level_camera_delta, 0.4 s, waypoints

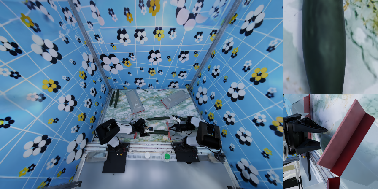R 241 826 273, -90 43 6, 43 90 -1, 1. L 36 902 257, 69 72 -5, -7 -1 -100, 43. Camera 915, -3 76 65, 100 4 0

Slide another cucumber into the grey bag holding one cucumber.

R500500500500500500499 L504499505502499500491
